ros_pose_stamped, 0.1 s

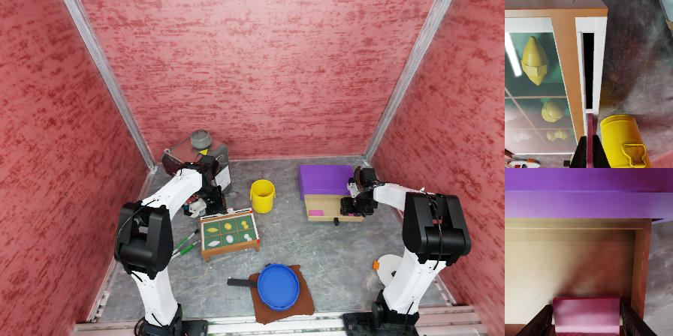R 387 -350 31, 29 -2 -96, -3 -100 1, 57. L 358 166 115, 6 -29 -95, 99 16 1, 3. Camera -99 62 803, 70 -1 -71, -4 -100 -2
right_pose: {position: {x: 0.3874, y: -0.3495, z: 0.0312}, orientation: {x: 0.989, y: -0.012, z: 0.145, w: 0.008}}
right_gripper: {position: 0.0571}
left_pose: {position: {x: 0.3584, y: 0.1656, z: 0.1148}, orientation: {x: 0.640, y: 0.753, z: -0.094, w: 0.117}}
left_gripper: {position: 0.0032}

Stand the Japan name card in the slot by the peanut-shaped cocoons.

right_pose: {position: {x: 0.3861, y: -0.3488, z: 0.0303}, orientation: {x: 0.990, y: -0.012, z: 0.141, w: 0.006}}
right_gripper: {position: 0.0483}
left_pose: {position: {x: 0.3578, y: 0.1675, z: 0.1108}, orientation: {x: 0.641, y: 0.754, z: -0.092, w: 0.112}}
left_gripper: {position: 0.0000}
